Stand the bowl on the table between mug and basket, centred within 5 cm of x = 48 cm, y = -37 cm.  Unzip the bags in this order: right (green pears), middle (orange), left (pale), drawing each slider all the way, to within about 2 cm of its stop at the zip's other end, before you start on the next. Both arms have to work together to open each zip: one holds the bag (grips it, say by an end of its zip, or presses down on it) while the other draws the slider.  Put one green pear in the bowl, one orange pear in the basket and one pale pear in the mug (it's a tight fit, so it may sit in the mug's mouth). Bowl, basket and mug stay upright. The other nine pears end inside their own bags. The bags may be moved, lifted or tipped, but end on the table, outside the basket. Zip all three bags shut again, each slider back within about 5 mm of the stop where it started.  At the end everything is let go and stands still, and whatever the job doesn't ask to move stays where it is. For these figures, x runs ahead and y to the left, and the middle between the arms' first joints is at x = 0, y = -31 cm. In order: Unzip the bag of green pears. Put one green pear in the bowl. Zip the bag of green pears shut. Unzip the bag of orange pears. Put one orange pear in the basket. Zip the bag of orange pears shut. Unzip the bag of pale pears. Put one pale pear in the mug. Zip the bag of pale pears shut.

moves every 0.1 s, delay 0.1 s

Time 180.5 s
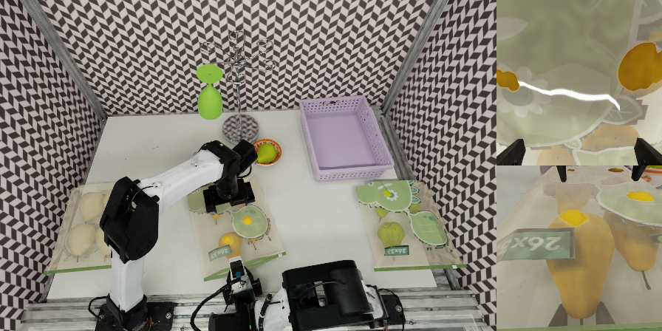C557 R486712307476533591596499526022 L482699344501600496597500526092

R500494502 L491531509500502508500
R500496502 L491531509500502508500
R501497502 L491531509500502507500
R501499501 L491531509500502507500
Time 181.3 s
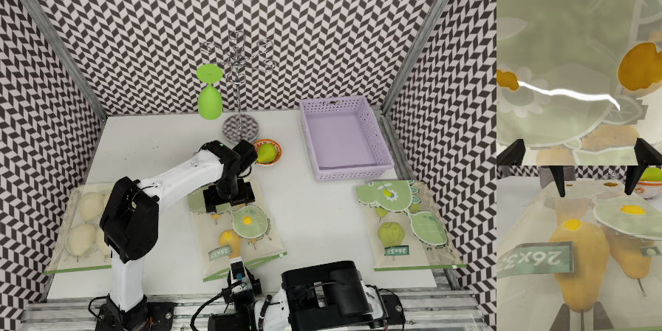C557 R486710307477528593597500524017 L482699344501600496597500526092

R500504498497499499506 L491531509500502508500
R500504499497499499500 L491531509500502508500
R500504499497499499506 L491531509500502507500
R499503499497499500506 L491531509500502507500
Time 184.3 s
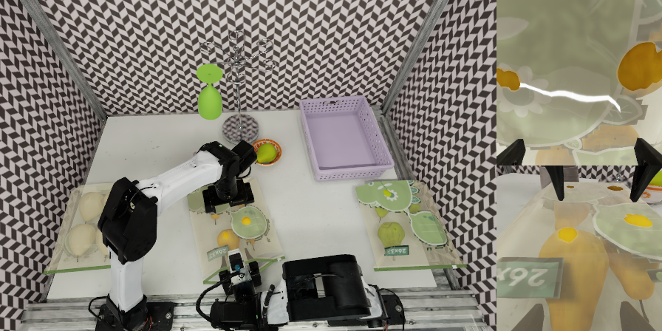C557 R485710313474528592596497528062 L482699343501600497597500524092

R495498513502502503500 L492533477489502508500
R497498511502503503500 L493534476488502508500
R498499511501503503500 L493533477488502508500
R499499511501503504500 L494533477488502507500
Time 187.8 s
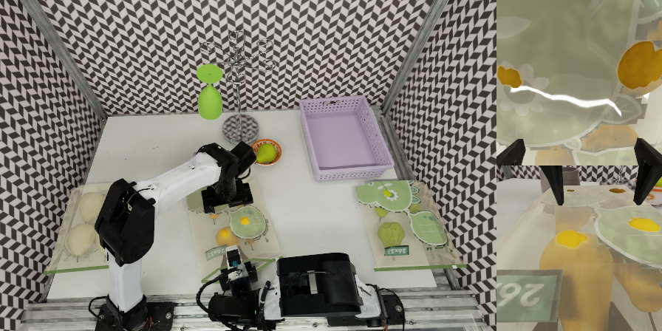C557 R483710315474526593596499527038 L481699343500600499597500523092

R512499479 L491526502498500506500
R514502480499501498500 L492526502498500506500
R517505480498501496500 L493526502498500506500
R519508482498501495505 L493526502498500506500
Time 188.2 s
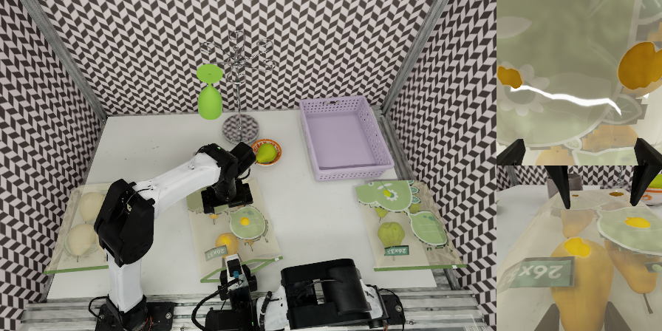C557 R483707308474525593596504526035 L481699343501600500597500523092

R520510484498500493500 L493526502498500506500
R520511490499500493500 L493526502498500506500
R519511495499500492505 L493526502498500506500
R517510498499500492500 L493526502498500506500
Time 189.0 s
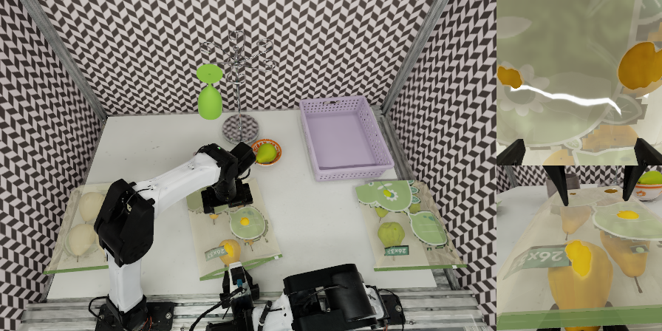C557 R484707304475525593597506525033 L481699343501600500597500523092

R512510499499499493500 L493526502498500506500
R509510500499499494500 L493526502498500506500
R507509500499499495500 L493526502498500506500
R504507501499499496500 L492526502498500506500
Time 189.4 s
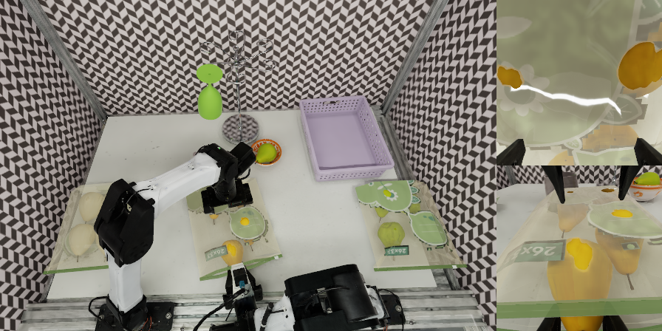C557 R487707303475525593597503525033 L481699343501600500597500523092

R502506501499500497505 L493526502498500506500
R500505500 L493526502498500506500
R499504500 L493526502498500506500
R498504500 L493526502498500506500
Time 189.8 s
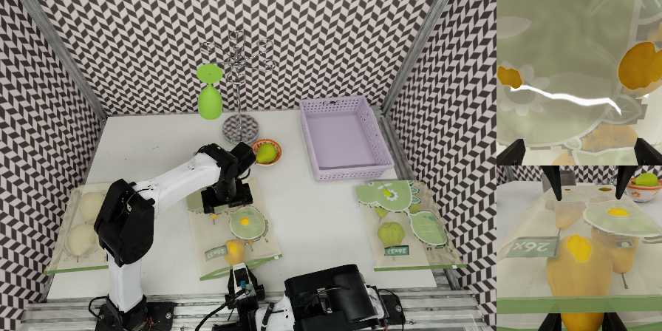C557 R488708304475525594597500525031 L481699343501600500597500523092

R498503500 L493526502498500506500
R498503500 L493526502498500506500
R498503499 L493526502498500506500
R497503499 L493526502498500506500
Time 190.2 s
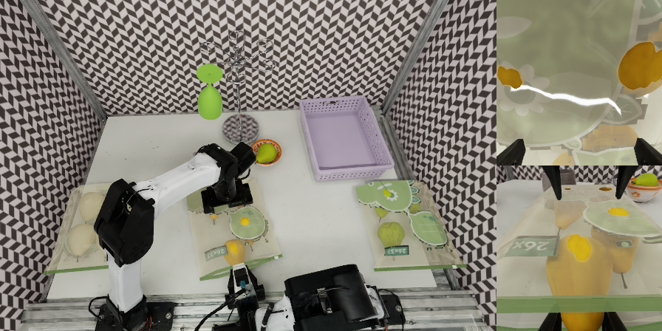C557 R488708304476526593597499526031 L481699343501600500597500523092

R498503499 L493526502498500506500
R498502500 L493526502498500506500
R499501500 L493526502498500506500
L493526502498500506500
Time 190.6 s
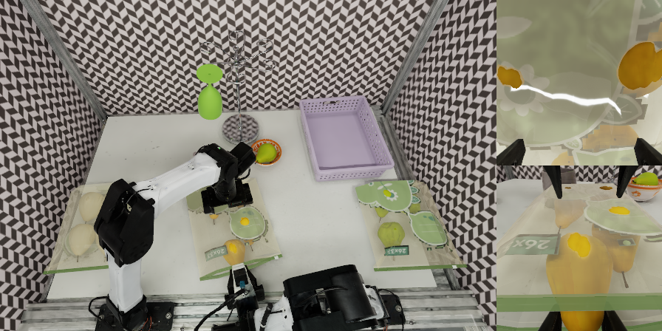C557 R488709304476526593597499525031 L481699343500600500597500523092

L493526502498500506500
R499501499499499500505 L493526502498500506500
R501501495 L491530501498500507500
R502501490 L489534500497500508500
R504500486 L487538499496500509500
R505499481500498499500 L485542498495500510500
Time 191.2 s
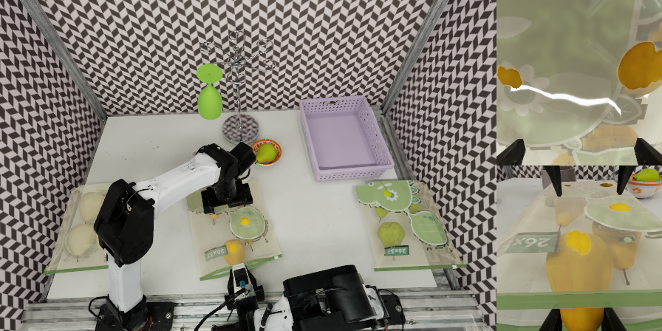C557 R488709303476527593597501525030 L481699343501600500597500523092

R508498478501497499500 L485542498495500510500
R509494480503498499505 L486541499495500510500
R509491484504499500500 L486540499495500510500
R509489485505499500505 L486540499495500510500
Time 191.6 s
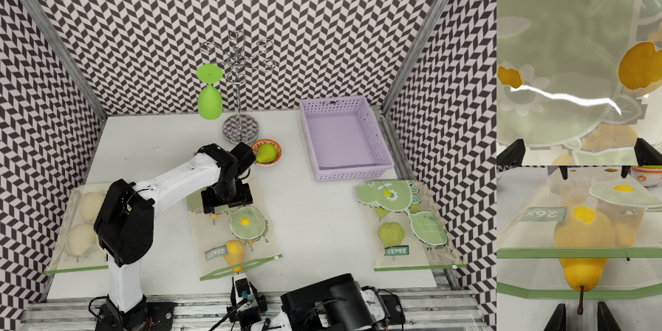C557 R489712296473532591596501528024 L481699343501600500597500523092

R500500500500500500505 L500500500500500500500
R500500500
R499498502501500501505 L499501500
R501494501503499500500 L498502501
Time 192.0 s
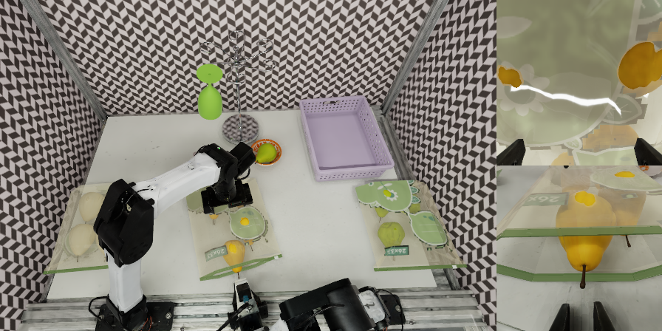C557 R489714293473535589596502528018 L481699343501600500597500523092

R500491503505500500505 L498502502
R501490503505500500505 L498502502
R501491503505500501500 L499502502
R500490503505500501505 L499502502
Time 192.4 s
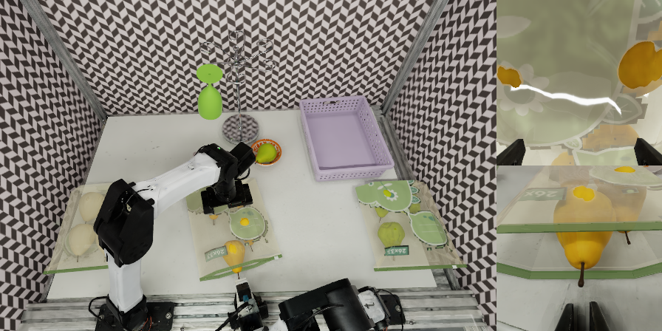C557 R489714293473536589596502528011 L481699343500600499597500523092

R500490503505500501500 L499502502
R500491503505500501505 L498502503
R500491502505500501505 L498502503
R500493502503500501500 L498502503
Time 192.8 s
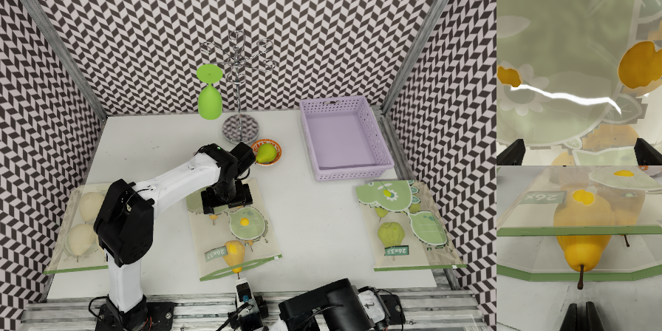C557 R489713293473535590596501528005 L481699343500600499597500524092

R500495501502500501505 L499502503
R499497501 L499502503
R499498500500500500505 L499502503
R499499500500500500505 L499502503
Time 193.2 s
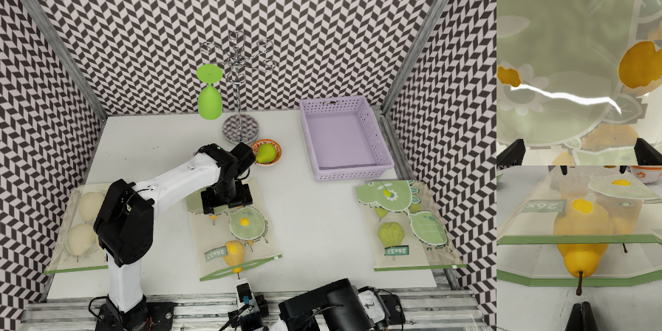C557 R489712293473532591596501528000 L481699343500600499597500524092

L499502503
L499502503
L498502504
R499493502500500501540 L496508501500500503500
R499487505501500501540 L494514498498500504500
R498485511504499501540 L491522494497500506500
R497487517507499501540 L488530491495500509500
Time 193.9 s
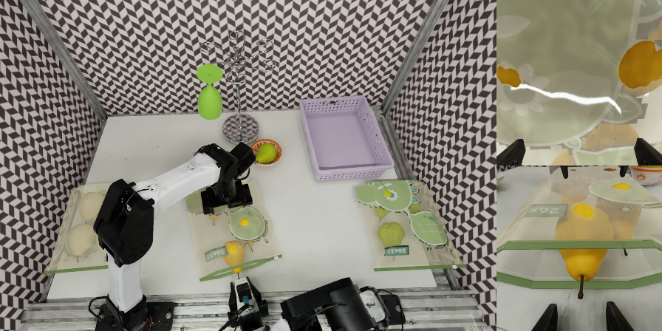C557 R489710294472532591596501529043 L481699343500600499597500524092

R499494515506500500540 L485535489493500510500
R497498508504500501524 L482541487492500512500
R496498501502499502508 L483541487491500512500
R498499500 L484539488492500511500
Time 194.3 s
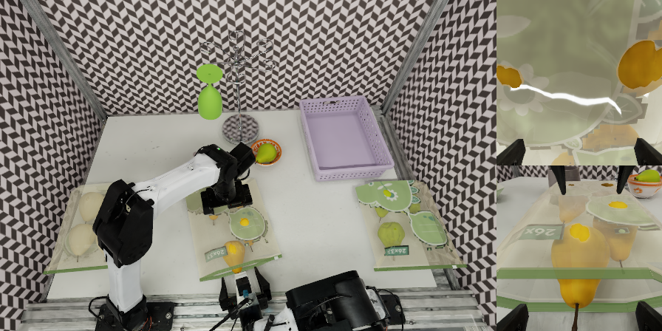C557 R489708298473527592596500528088 L481699343501600499597500524092

L484539488492500511500
L484539488492500511500
L484539488492500511500
L484539488492500511500
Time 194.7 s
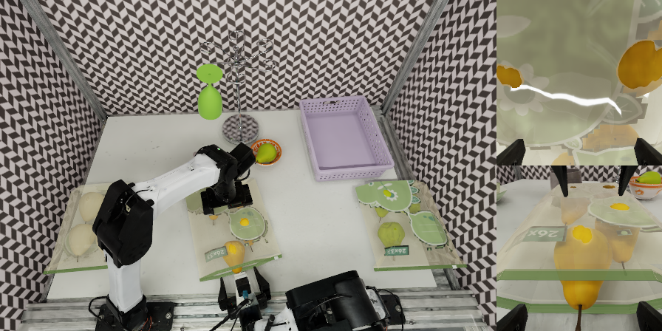C557 R488708298472526592596501529089 L481699342500600500597500524092

L484539488491500511500
L484539488491500511500
R499500505 L484539488491500511500
R498500509 L484539487491500511500
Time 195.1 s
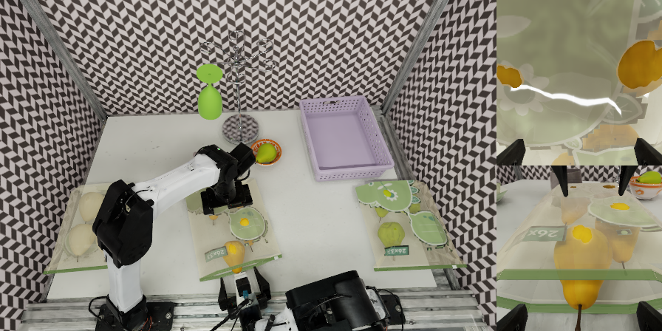C557 R488708298471526592596501529089 L481699342500600500597500524092

R496499515 L484539487491500511500
R492498518500500501500 L484539487491500511500
R489497520 L485538485491501511500
R487498519 L485538483490501511500
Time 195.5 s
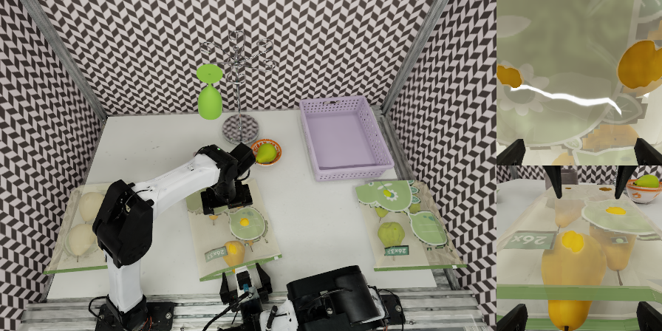C557 R489708303473525593596497528089 L481699342500600500597500524092

R485498518499498502500 L485538481489501511500
R485497518 L485537479488501511500
R487496523 L485537479488501511500
R489497526502500500500 L485538478487502510500
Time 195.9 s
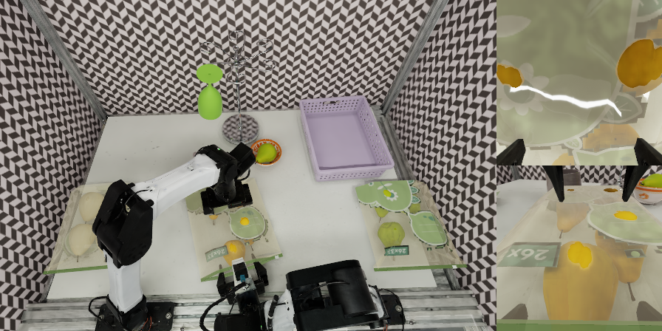C557 R487708308471526592595500530089 L481699343500600501597500524092

R491498524 L485538477487502510500
R491498523 L485538476486502510500
R492496518501501503500 L486538475485502510500
R492496514500502504500 L486538474485502510500
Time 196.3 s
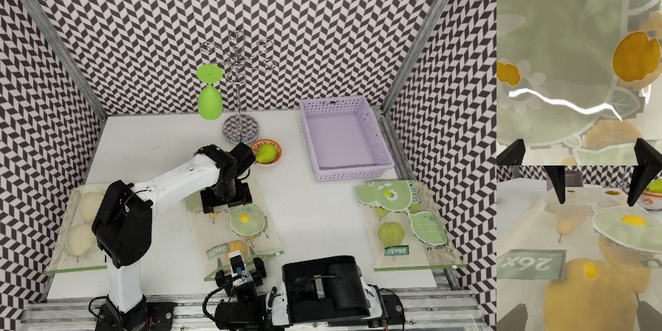C557 R485709312471525592595496531089 L480699344500600503597500525092

R493495512500502504500 L487538472484502510500
R493496511500502504500 L488539472484502509500
R493495511500502504500 L488539472484502509500
R493495511500502504500 L488538471484502509500
R493495511500502504500 L488538471484502509500
R493495511500502504500 L488539471484502509500
R493495511500502504500 L488539471484502509500
R493495511500502504500 L488539471484502509500
R496497507500502504491 L488539471484502510500
R499498504500502504491 L488539471484502509500
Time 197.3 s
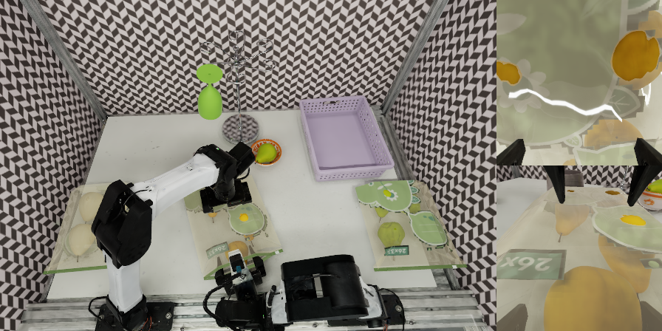C557 R485709313471525592595495531088 L480699345499600504597500525092

R499498504500502505460 L488538471484502509500
R499498503500502504460 L488538472484502509500
R498498503500501504460 L488537472484502510500
R497499502500501504460 L488537472484502510500
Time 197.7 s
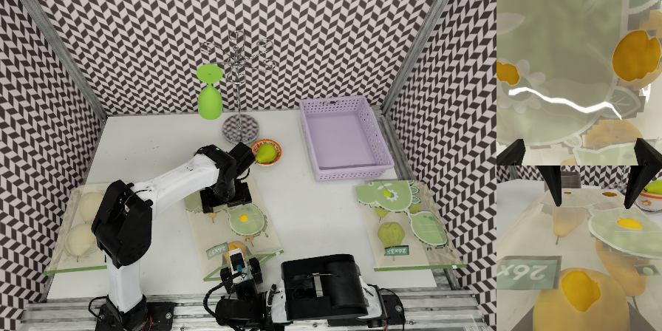C557 R486709313472524593595496530062 L480699344499600503597500525092

R497499502500501504460 L488537472484502510500
R497499502500501504460 L487538472484502510500
R497499502500501504490 L487538472484502510500
R497499501500501503490 L487538472484502510500
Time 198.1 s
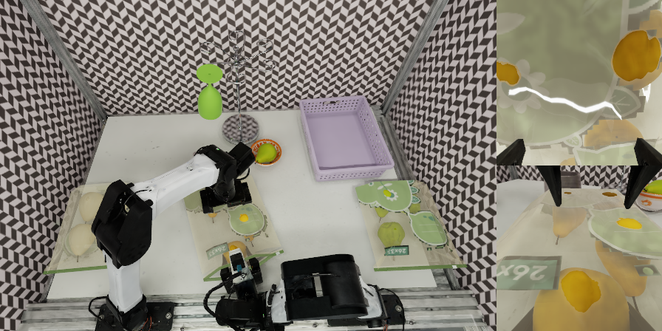C557 R486709314472524593595496530061 L480699344499600503597500525092

R498499501 L488537472484502510500
R498499501 L488537472484502510500
R498499501 L488537472484502510500
R498499500 L487538472484502510500
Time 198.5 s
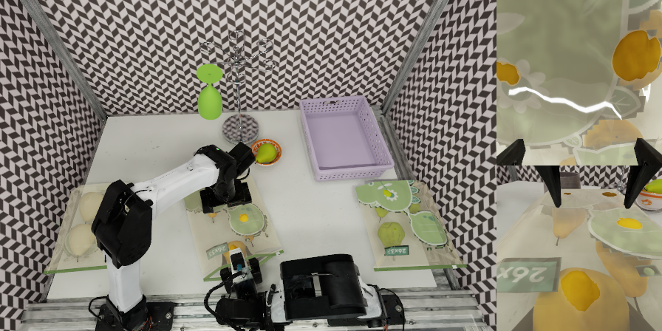C557 R485709314472524593595497530061 L480699344499600503597500525092

R498499500 L487538471484502510500
L487538471484502510500
L488537472484502510500
L488537472484502510500
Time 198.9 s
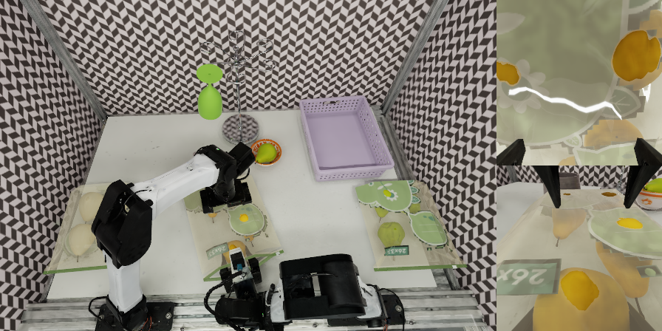C557 R485709314472524593596498529061 L480699344499600503597500525092

L488537472484502510500
L487538472484502510500
L487538472484502510500
L487538472484502510500
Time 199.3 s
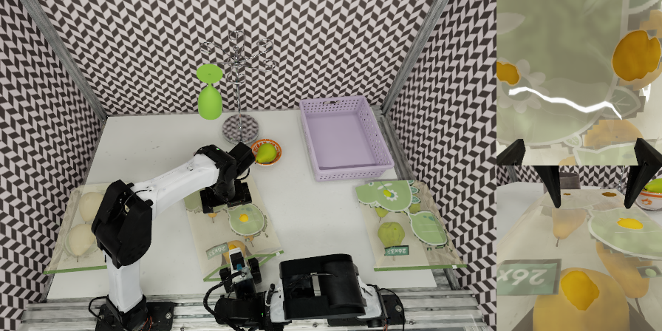C557 R485709314472524593596498529061 L480699344499600503597500525092

R501499496 L486538479486501510500
R502499492499499501490 L484539485488500510500
R503499488499498500490 L482540491490499510500
R505499486 L480541496492498511500
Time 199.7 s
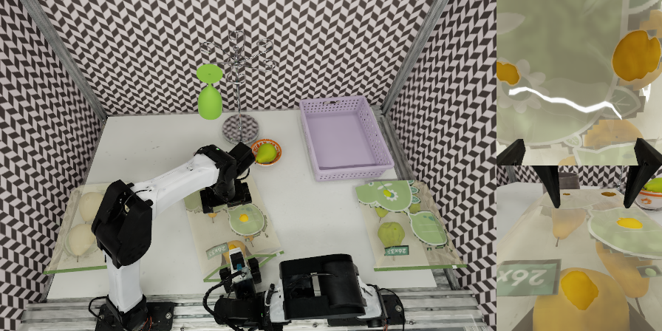C557 R485709314473524593596499528061 L480699344499600503597500525092

R506499483499497499490 L481541495492499511500
R507498481498496498490 L481541494492499511500
R507498481498496498490 L482541494492499511500
R508498480498495498490 L482541494492499511500
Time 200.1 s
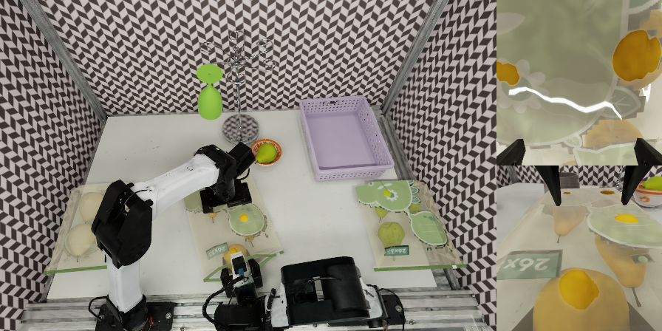C557 R486709311472524593596500529061 L480699344499600503597500525092

R508498476497493497490 L482541494492499510500
R510498472497491496490 L482541495492499511500
R511499469495489495490 L483541497493499510500
R512499468494488495490 L483541498494499511500
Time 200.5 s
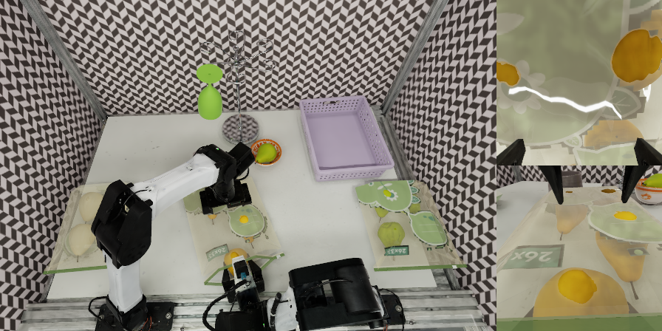C557 R487708307469526591595502532061 L480699342500600500597500526092

R513496466493486494490 L481542502496500512500
R513493463493483493490 L481542506499501512500
R513486462493482493490 L481542510500501513500
R511481468492483494490 L481541510501501513500
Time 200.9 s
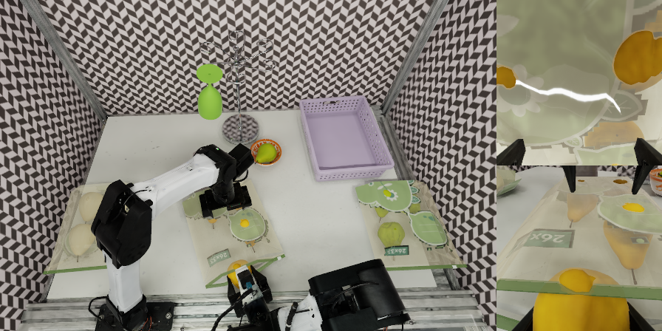C557 R489706297459534584590500544061 L480699340501600495596500527092

R510465481490485492490 L486531512502502510500
R511454490489486488490 L490522512503502507500
R512457506486492479490 L495508513505502505500
R512468517482497471490 L499493514507502502500
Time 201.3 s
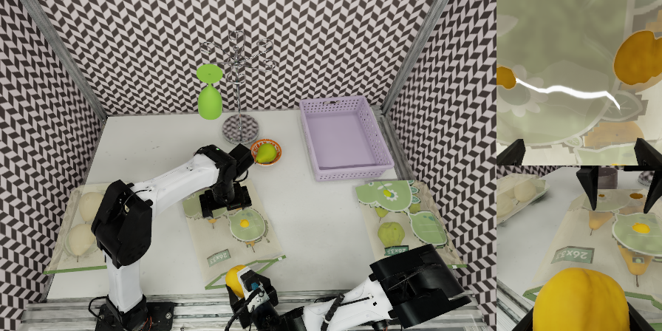C557 R489689292447539575584510554061 L480699340501600495596500527092

R524494532478506461490 L496481514507502502500
R539514537473512455490 L493470514507502502500
R549524544468517456490 L473470509507502502500
R554525549464520459490 L452475504507502501500
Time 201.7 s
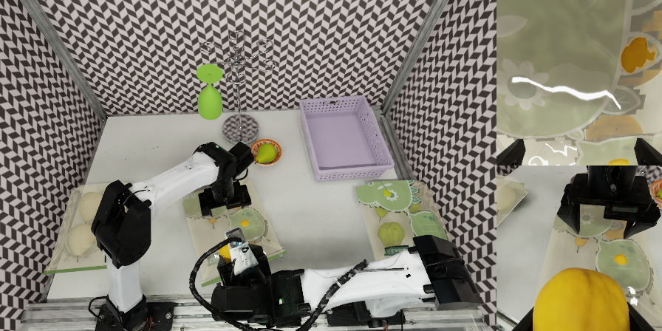C557 R488674307466560572591502541061 L479696340500600495596501527092

R552522555465517467490 L428480497507502501500
R545518556467513475490 L418482494508503501500
R541518555470507482490 L418484495509505501500
R537518554472502487490 L421486496509506501500
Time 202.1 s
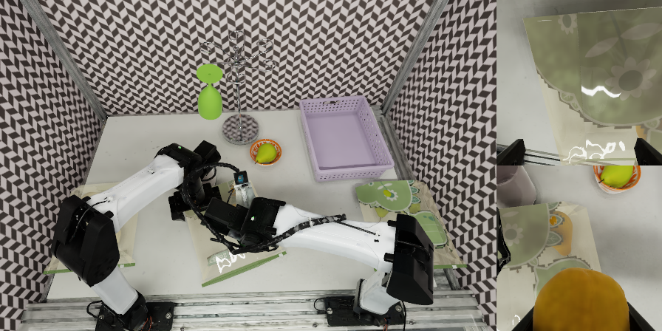C557 R499675334501581559598487515061 L457692335500600493595502531092

R539517552475500492490 L438489500509507502500
R540515551477498496490 L453492503508508502500
R544514548479497500490 L474494507507509503500
R546514546480497502490 L487495509506508503500
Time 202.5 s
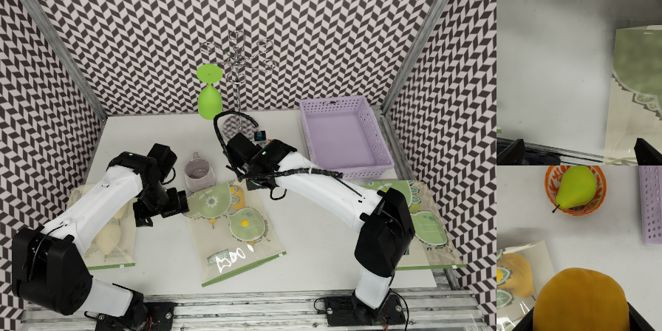C557 R513675360512588546599484505061 L438689331502600496595500532092

R550514542482496504490 L493495510506506503500
R551514540483496505490 L494495510506505503500
R554514534485495506490 L494495511507504503500
R556514531486495507490 L494495511507503503500
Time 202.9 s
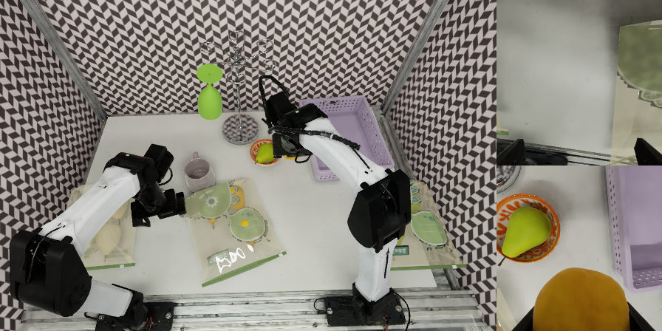C557 R533675381513591538599487498061 L437689330501600496596500527092

R559514525488495508490 L495496510506502502500
R560514522489495509490 L496496509506501501500
R558514516491494510490 L498497507504500500500
R555514513492494510490 L500498505
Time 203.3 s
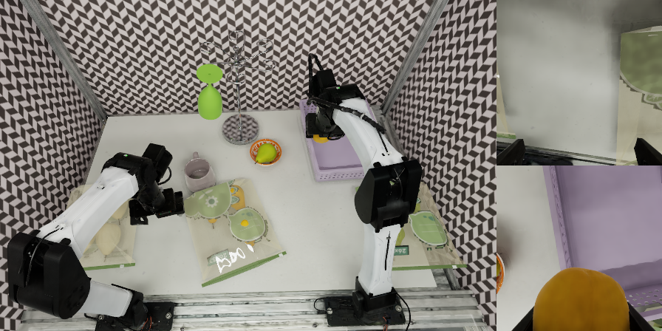C557 R558675396511593535599491493061 L436688332499600499597501525092

R541514505493493509490 L501499503
R529513502494492509490
R507514495493491508490
R492513494493491508490
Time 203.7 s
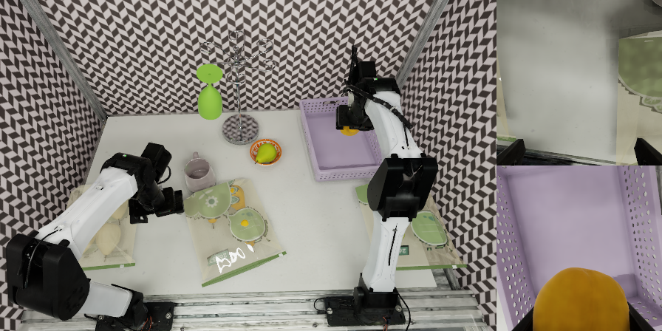C557 R579675402510593535599493490061 L435688332499600501597501525092

R482513492493492508490
R481513491493493508490
R482513491493494507490
R482513491493494507490
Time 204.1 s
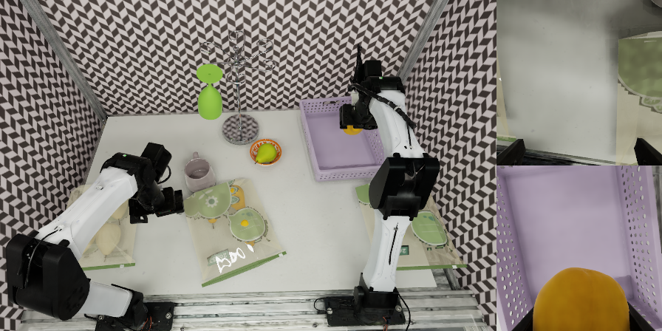C557 R580675402508593535600494492061 L435688333499600501597501525092

R484512493494495506490
R487508495496496505490
R491503497498498503490
R496500498
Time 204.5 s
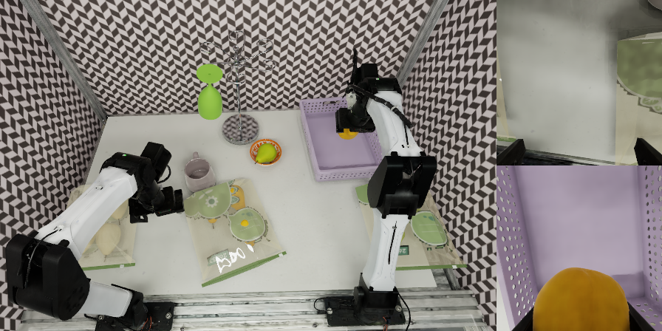C557 R576678400503595530600498497061 L435688333499600501597501525092

hold
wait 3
R501508503
R502517505
R502536511
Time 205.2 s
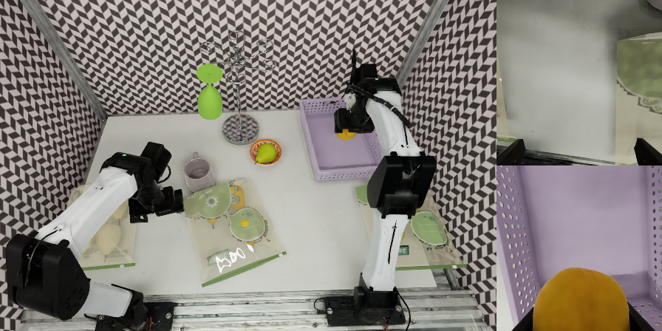C557 R576679400501596529600500497061 L435688333499600501597501525092

R502550516
R502555518
R502555518
R502545515504500500490
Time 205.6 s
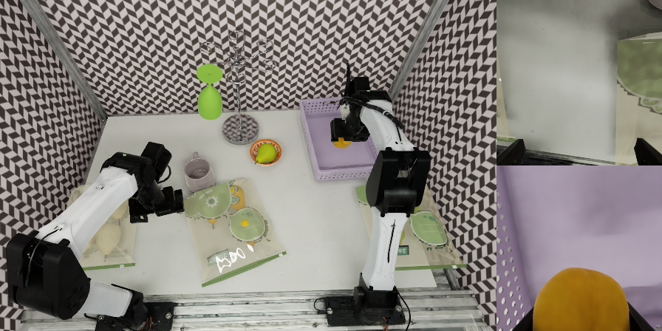C557 R576694402501596526600500497061 L435688333499600501597501525092

R502535513505500500490
R501526512505500500490
R501521511504500500490
R501515508503500500490
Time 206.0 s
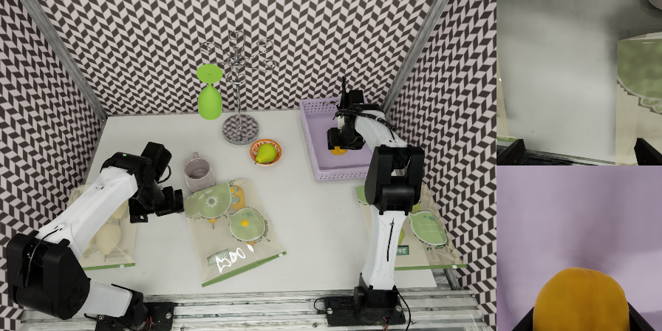C557 R576704403501596528600500497061 L435688333499600501597501525092

R501511505
R501508503501500500516
R501507502501500500516
R500507500500500500514
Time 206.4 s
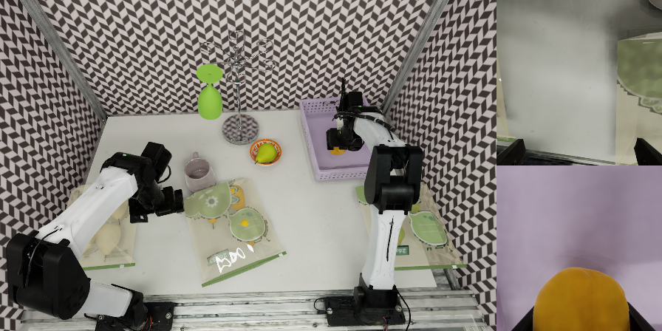C557 R576706405501595530600499497068 L435688333499600501597501525092

R500507499
R501505499
R501504500
R501504500
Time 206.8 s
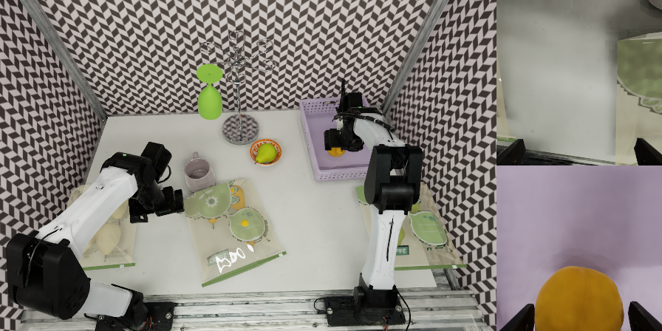C557 R576707405501595530600499497076 L435688333499600501597501525092

R500503499
hold
hold
R500489499
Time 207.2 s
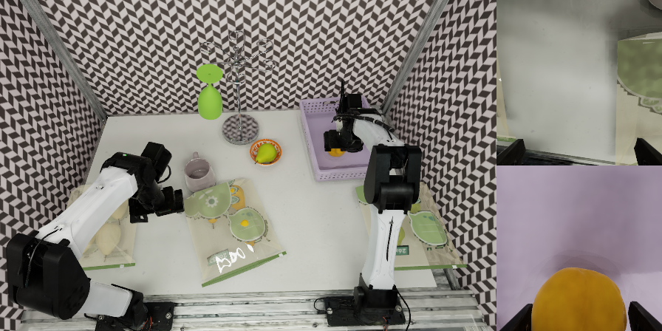C557 R576708405501595530600499497076 L435688333499600501597501525092

R500479497
R500465495
R500450494
R500436494
R500427490503500500500
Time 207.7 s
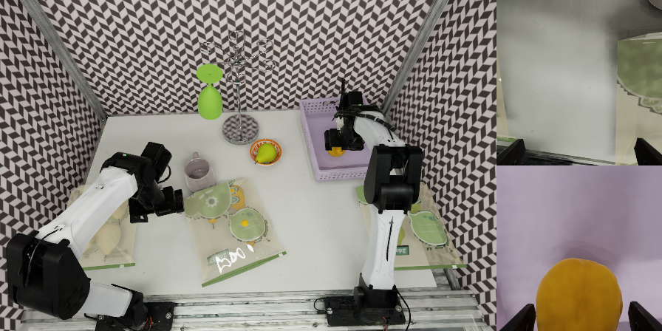C557 R576705403501596527600500497076 L435688333499600501597501525092

R487426484503498498500
R473430479503495496500
R450445468502490492500
R432458463502487488500
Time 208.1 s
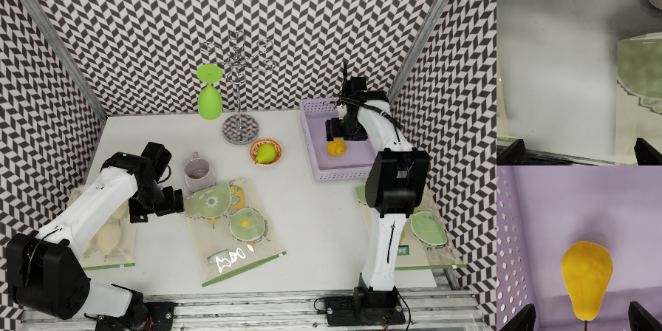C557 R571689401501596528600499501076 L435688333499600501597501525092

R427468455503485485500
R431474452504486484500
R441477449507487483494
R448476449510487484494
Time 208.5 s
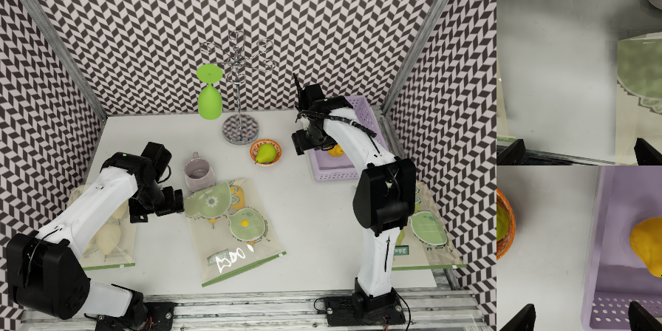C557 R544684386506596528596487524075 L435688333499600501597501525092

R454476445513486484494
R457476443516485485500
R463478439518484485500
R466480438520483485500
